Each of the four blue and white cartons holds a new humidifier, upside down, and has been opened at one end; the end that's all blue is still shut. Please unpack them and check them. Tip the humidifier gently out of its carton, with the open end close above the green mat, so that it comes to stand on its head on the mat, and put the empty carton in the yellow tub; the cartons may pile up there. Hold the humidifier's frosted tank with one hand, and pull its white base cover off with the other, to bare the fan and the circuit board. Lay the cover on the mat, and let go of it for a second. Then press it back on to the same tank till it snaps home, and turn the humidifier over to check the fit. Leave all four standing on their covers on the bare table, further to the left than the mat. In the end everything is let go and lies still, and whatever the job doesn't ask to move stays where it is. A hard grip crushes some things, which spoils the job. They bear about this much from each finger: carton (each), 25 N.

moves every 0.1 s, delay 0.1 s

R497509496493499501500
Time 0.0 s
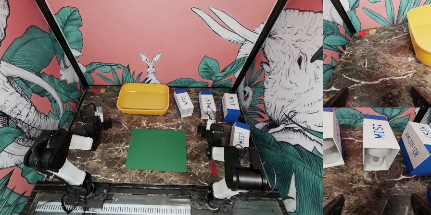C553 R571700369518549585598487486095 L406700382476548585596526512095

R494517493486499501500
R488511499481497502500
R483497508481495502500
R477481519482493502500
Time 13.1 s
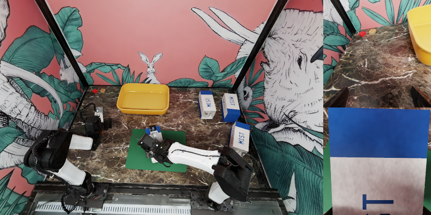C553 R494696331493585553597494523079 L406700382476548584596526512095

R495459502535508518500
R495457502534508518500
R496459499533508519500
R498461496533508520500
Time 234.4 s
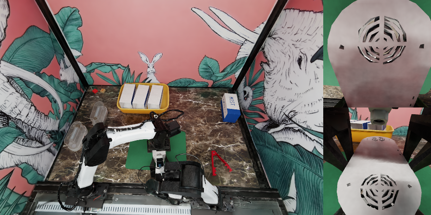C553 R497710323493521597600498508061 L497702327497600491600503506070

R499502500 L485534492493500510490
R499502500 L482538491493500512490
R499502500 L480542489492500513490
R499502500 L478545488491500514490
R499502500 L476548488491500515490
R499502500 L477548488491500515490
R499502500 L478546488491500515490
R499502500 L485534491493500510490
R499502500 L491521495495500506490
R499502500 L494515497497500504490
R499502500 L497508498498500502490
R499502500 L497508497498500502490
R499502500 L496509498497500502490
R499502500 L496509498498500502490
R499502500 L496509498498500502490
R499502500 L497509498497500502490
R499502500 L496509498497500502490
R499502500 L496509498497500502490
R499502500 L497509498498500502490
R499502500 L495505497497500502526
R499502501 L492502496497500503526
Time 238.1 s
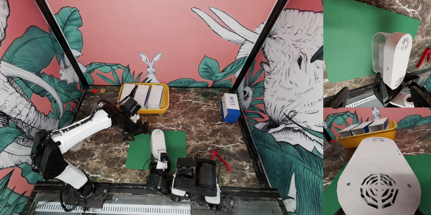C553 R495704326485527595596525508061 L475681338543589489590458510094

R496465512501505542490 L504475519507505466500
R497466512501505541490 L506474519508505465500
R497465512501505542490 L506472520509505464500
R497463512501506543490 L506469522511505463500
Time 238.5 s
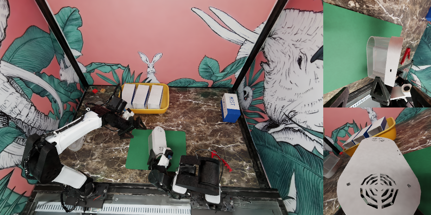C553 R493701329480525595584554504061 L471681344567573490574434514094

R497463512501506543490 L505466522512505462500
R497462512501505542490 L504467521512505464500
R497462513502505542490 L501471520511504465500
R496460513502505543490 L503473514510504474500
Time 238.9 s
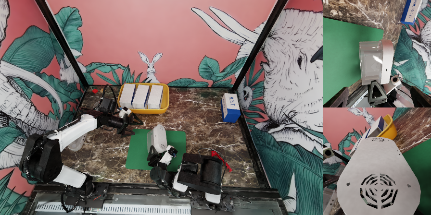C553 R493698332477523594567574499061 L470679350586551494551415513094

R496460513502505543490 L504477509508504482500
R495459513502505543490 L506477505508505488500
R495457513502505544490 L504479504507504491500
R495456513503505544490 L503483504506503493500
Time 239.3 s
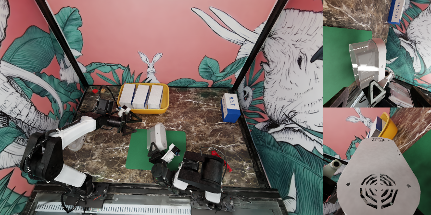C553 R492695335474520594546589494061 L471677351590542494543410511094

R495456513503505544490 L502484504506502493500
R496456513503505544490 L501486504505502495500
R496457513503505544490 L500490503504501496500
R498461510503504536490 L500493501503501498500
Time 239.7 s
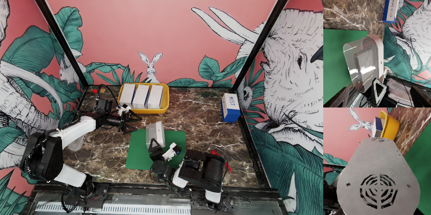C553 R490692337472516595522597490061 L471675352592538493539408508094

R498461510503504535490 L500495502
R499462509504504533490 L500497501
R499461510504505533490 L500497501
R499460510504505532490 L500498501
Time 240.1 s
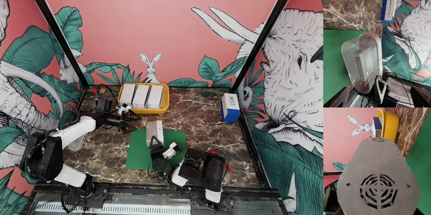C553 R489689339472512595499599487061 L471674352593537493537407507094

R500461510504504532490 L500498501
R501461510504504531490 L500498501
R501463508505504527490
R501464506506503522490
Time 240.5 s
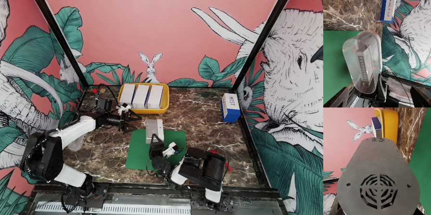C553 R489687341472510595485598485061 L471673352593537493537407505094

R501466504506503519490
R502467504506503516490
R503468504506503515490
R503468504506503515490
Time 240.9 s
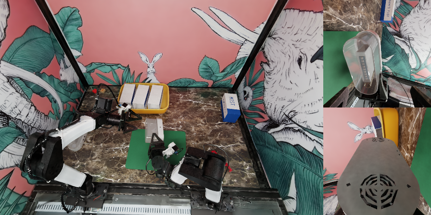C553 R488686341472509595480597485061 L471673352593537493537407505094

R503470503506503514490
R503476502505503511490
R503485501503502507490
R502493501502501503490
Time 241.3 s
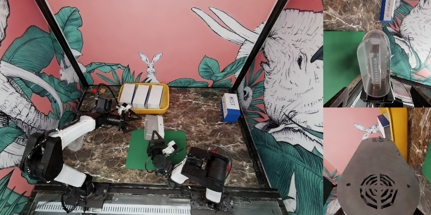C553 R489680342473502596470595489061 L471673352593537493537407505094

R501498500
hold
R500503500
R499504500
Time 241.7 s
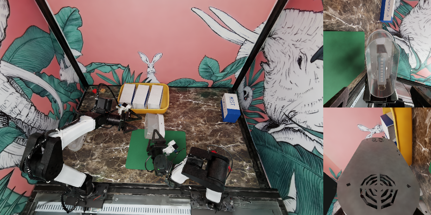C553 R489677342474499597466594491061 L471673352593537493537407505094

R499504500
R499504500
R499504500
R499504500
R500504500
R500504500
R500504500
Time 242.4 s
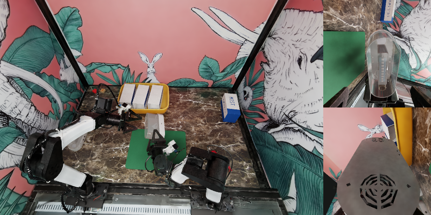C553 R489677343474499597466594492061 L471673352593537494537407505094

R500503499
R500503499
R500503499
R500503499
R500502500
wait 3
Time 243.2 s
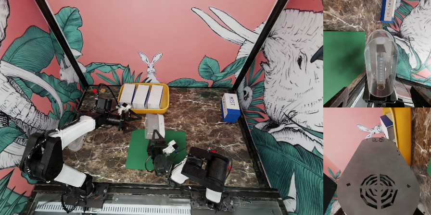C553 R489678343474500597468594491061 L471673352593537494537407505094

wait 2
L508503499
L516506498
L524510499
L528513498
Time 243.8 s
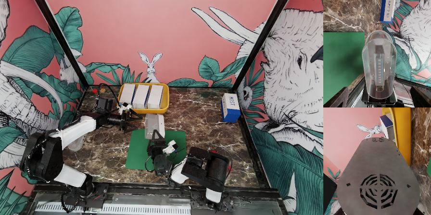C553 R489678343474500597468594491061 L473673352593537494537407504094

L526516501
L517516504498497501500
L514517504498497501500
L513516503497498501500
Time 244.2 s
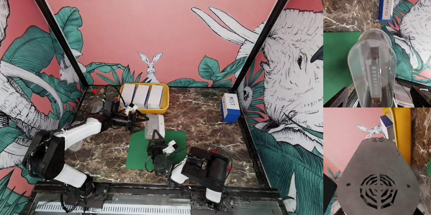C553 R489678343474500597468594491061 L481674352593537494537407503094

L514516502497499501500
L513516501497499501500
L512514501
L511513501
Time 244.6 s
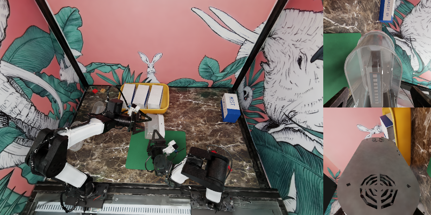C553 R489678343474500597468594491061 L484675352593537494537407503094

L511514501
L510515501
L507514501
L505512500
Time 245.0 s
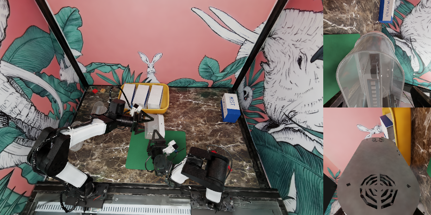C553 R489678343474500597468594491061 L486676352593537495537407503094

L503511500
L503511500
L503511499
L503511499
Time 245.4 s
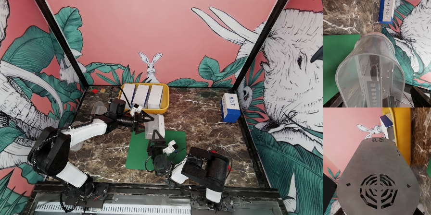C553 R489678343474500597468594491061 L487676353593537495537407503094

L503511499
L501508499
L500505499
hold
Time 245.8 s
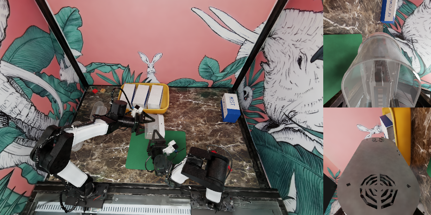C553 R489678343474500597468594491061 L488679353593537494538408505094

hold
L500500499500500500460
L500500499500500500460
L500500499500500500460
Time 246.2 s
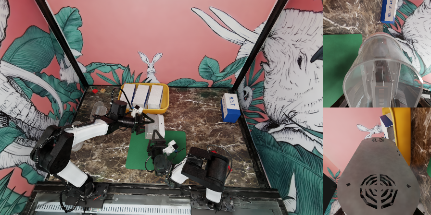C553 R489679343474501596468594491061 L488679353593537495537407505061

L500501499500500500460
L500500499500500500460
L500500500500500500460
hold
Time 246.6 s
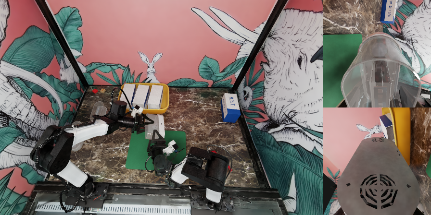C553 R489679343474501596468594491061 L488679353593537495537407505061

hold
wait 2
R501499500500501501535 L500500499
R503498500500502501535
R506498495500504502530 L499500500499501500490
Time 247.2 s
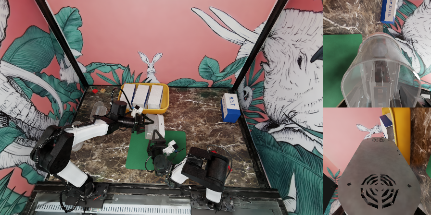C553 R489678343474500596468594491079 L487679353593537495538408505061

R509498490500505501500 L499498501
R511498476500504502500 L499496504
R510499463500501502500 L499495506500503499490
R507500469 L499493506501503499490
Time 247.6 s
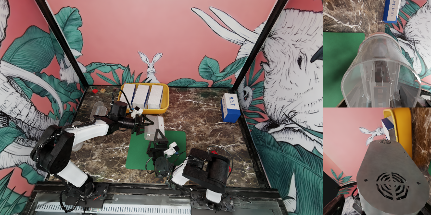C553 R491677339476499597465594492094 L487681352592539494539408508061

R511504472500500498500 L494490508501503499490
R515509473499499496500 L488487508502503498490
R520513477498498493500 L479485505502503499490
R521511485498498492500 L472483501502504500490
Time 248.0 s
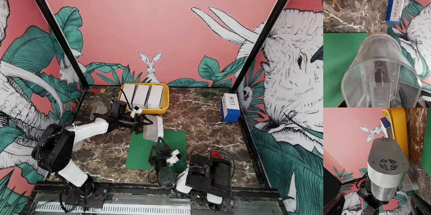C553 R494678329473499596466593491094 L485682353591541493542410509061

R522514495497498486500 L467483497502504502490
R522521498496497479500 L464479495503504503490
R522517502494495474500 L464480491504505506490
R521512505493493472500 L465484488503506509490
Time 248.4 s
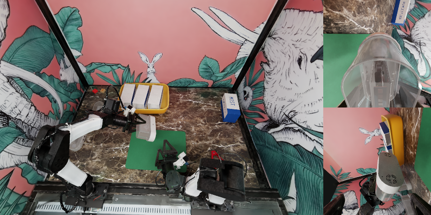C553 R502680327472503596473596489094 L474682355588547493547413510061

R522501508493491472500 L462490485502507513490
R522501509493488470500 L458495484502507517490
R523507510492488468500 L455496485502506519490
R521510511492487468500 L454497486502505520490
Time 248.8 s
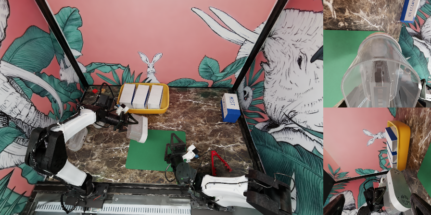C553 R512670332471505595482598489094 L463681353581558490559420507061

R513514509492487471500 L461497487502505517490
R513512510493487472500 L459497487502504518490
R516512512493487473500 L457497487502504519490
R514510510494489477500 L462495490502503516490
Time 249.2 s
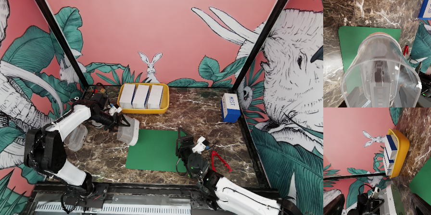C553 R522667337469513594502599487094 L451683351568573488573432503061

R515508511495489478500 L461494490502503516490
R516506512496489478500 L460495490501504517490
R518505512497491480500 L463494490501503516490
R519501512497491480500 L461494490501503517490
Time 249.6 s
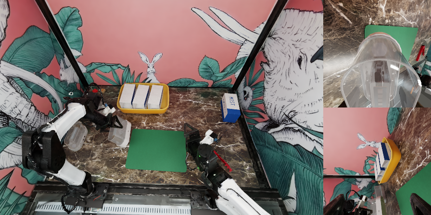C553 R532668343471521593521597485094 L440684350554583488584445501061

R519500513497490480500 L460496489501503518490
R520499514498491481500 L461495490501503517490
R522502515497492480500 L459494490502502518490
R521503515496491480500 L458494490502502518490
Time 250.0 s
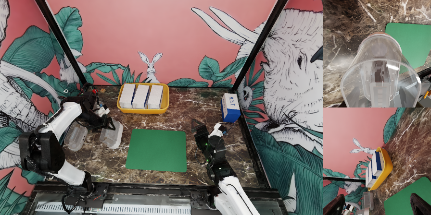C553 R543667348474528593538591483094 L429685349540591488592460498061

R520501515497492481500 L460494490501502517490
R523499516497492481500 L459495490501502518490
R525500517497492480500 L458496490501502519490
R524500516498493482500 L461495491501502517490
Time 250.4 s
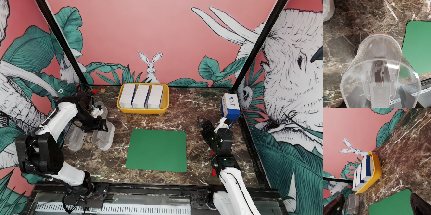C553 R553669354479536591554582480094 L418686348524597489597476496061

R524499517498493481500 L463497491501501516490
R525499517497493480500 L464500490501501515490
R524498517497494482500 L468502490500500513490
R527498517497494481500 L472507490500500512490
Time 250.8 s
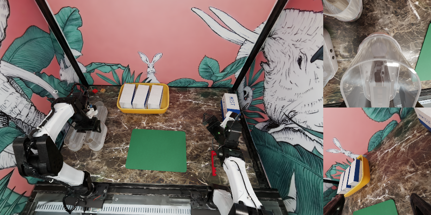C553 R565669361485543589569569479094 L407687347508599491600492495061

R529500518497493481500 L476512491500500510490
R526501516497494483500 L480512492500500508490
R527501517496494482500 L484516492500500506490
R527501518496494481500 L488520494500500505490
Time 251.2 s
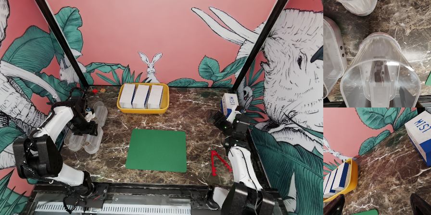C553 R575669366490547588579557479094 L403692345502600490600498494061

R526500517496494483500 L491519494500500504490
R528501518496495482500 L493521494499499503490
R530501519496494481500 L494523495
R527501518497495483500 L494522495
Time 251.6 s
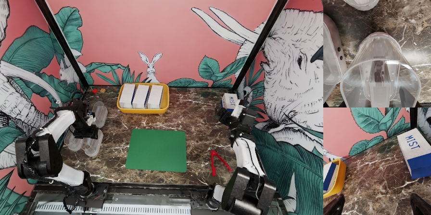C553 R584669371496550587589542480094 L402699344499600490600500494061

R530502519497496482500 L495514495
R531503520498496482500 L495506498
R530502520498497483500 L495501498
R531511519498497484500 L495501496
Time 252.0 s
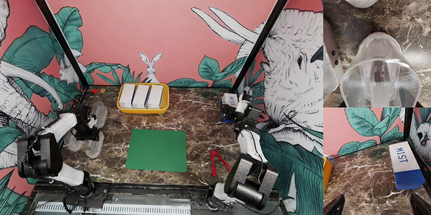C553 R594669377502552586595526482094 L402703343499600491600501494061

R530516519498498484500 L495501494496499501490
R530519519498498485500 L495501493496499501490
R526520517498499488500 L496500494496499501490
R522515514499499490500 L497499495
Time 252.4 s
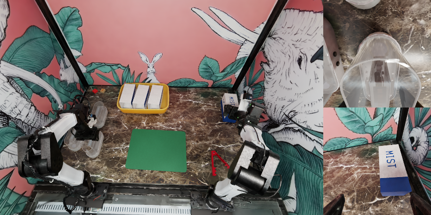C553 R604677382508555583598511484094 L401704343498600491600502495061

R518511512500499491500 L499499497
R515509511500499493500 L499499499
R513507510500499494500 L500498500
R511506509500499495500
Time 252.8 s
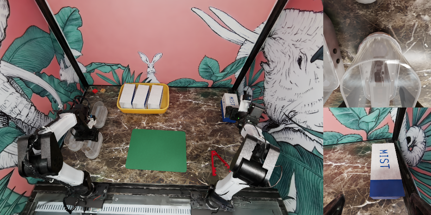C553 R607681384510555583599505485094 L401704342497599489600502495061

R510506508500500496500
R509507507499500496500
R509507507499500497500
R510507507499500497500 L500500502
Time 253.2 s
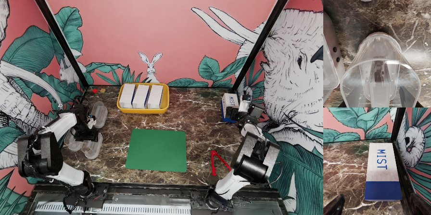C553 R609683385511555583599501485094 L401704342497599488600502495061

R508505506 L500500502
R507503505
R505502505
R504502505
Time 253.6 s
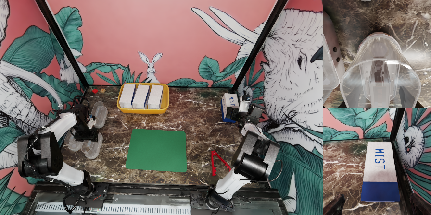C553 R610684386512555582599500486094 L401704342497599488600502495061

R504502505
R504503504
R503502503
R502501501
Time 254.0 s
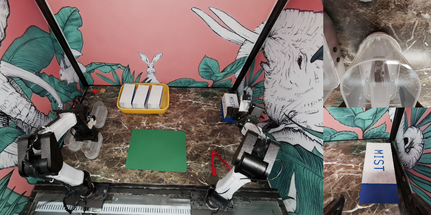C553 R611684387512555582599499486094 L401704342497599488600502495061

hold
hold
hold
hold
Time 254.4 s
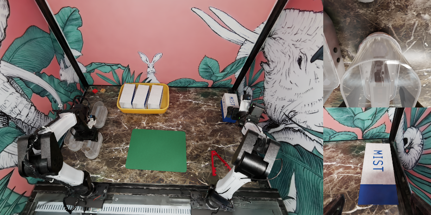C553 R612684387513555582599499485094 L401704342497599488600502495061

hold
R502503505501500500500 L500501499500500499520
R504505511 L501502497499500499520
R505513516 L501496496499500499518
R504518519 L502491494
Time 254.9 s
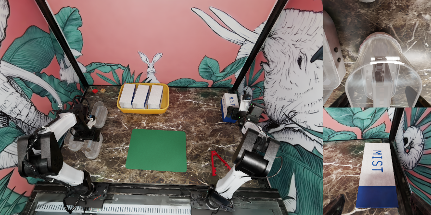C553 R613686389513555582599499485094 L400704342497599488600502495079

R501522519 L501478496501500500500
R499521518 L501469498504501500500
R497514517 L501467499505500501500
R496508516 L501471497505500501500
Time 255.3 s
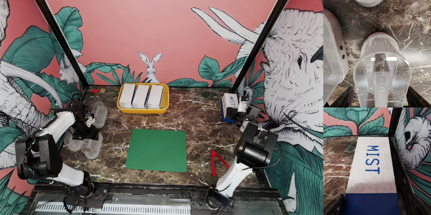C553 R615694393514556582599499484094 L400698343497600491600503495079

R494511511 L502478495
R494514508 L502481495501501500500
R493517505497499502500 L502483496502501500500
R492518504496499502500 L502485496
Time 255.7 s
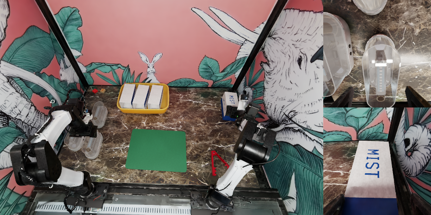C553 R616694397514552584599497485094 L400692344496600495600503495079

R491520502496499503500 L502486496502500500500
R490522501495499503500 L502487498
R490523500495499503500 L501487498502500500500
R489525500494499504500 L501487499
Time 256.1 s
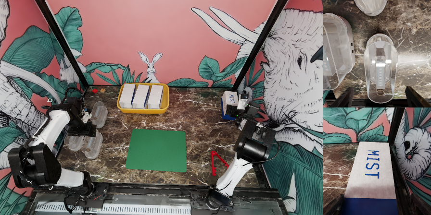C553 R617693399515550585599497485094 L400688343496600497600504495079

R489525498494499504500 L502490498
R489525497493499504500 L502493498
R489525495493500504500 L502496497
R489525495492500504500 L502496497
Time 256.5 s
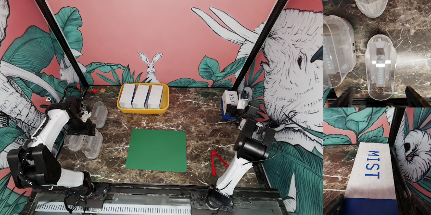C553 R617693400515549586599496485094 L400687343496600497600504495079

R489525495492500504500 L502496498
R489525495492500504500 L502496498
R489525494493499504500 L501497498
R491524493493500504500 L501498499
